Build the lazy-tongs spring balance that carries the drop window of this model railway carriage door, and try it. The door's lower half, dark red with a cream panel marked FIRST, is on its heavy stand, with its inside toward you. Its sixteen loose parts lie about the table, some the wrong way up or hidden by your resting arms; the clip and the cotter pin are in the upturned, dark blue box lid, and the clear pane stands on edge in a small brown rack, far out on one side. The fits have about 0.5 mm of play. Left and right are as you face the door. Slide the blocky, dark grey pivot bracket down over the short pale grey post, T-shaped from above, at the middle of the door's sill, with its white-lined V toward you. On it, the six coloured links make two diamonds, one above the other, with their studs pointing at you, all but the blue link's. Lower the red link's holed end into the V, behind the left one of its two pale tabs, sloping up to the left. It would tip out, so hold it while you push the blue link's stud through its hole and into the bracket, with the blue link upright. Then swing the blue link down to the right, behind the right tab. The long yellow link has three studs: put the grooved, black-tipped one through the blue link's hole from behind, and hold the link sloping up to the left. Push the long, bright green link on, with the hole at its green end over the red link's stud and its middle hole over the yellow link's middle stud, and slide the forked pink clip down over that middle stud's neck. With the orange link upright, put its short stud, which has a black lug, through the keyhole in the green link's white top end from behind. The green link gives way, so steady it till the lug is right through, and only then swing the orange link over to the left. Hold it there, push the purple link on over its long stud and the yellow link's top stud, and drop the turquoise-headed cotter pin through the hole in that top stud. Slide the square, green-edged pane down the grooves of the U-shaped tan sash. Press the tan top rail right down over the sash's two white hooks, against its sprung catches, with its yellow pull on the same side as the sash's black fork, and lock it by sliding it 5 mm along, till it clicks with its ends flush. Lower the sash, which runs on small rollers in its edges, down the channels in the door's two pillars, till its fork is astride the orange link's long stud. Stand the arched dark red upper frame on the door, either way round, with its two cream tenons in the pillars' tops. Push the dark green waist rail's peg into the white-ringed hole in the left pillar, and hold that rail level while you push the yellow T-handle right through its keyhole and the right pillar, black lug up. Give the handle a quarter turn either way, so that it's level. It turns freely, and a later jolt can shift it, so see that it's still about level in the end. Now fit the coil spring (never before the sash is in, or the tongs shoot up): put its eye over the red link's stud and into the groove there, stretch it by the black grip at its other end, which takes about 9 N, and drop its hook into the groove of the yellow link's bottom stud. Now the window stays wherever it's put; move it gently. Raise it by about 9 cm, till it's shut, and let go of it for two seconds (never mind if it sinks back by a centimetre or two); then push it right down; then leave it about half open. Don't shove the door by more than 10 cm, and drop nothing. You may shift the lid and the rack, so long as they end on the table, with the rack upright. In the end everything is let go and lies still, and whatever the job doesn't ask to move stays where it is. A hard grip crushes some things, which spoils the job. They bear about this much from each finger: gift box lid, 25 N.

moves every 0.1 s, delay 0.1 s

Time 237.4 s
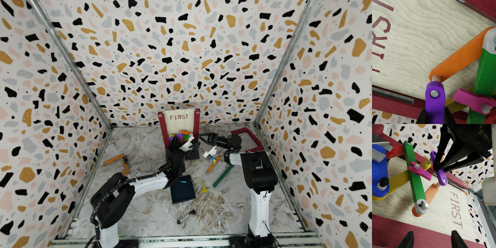C546 R514663379404486524499416446039 L485663376488504599545589502016

L500498501
L500498501
L500498501
hold
hold
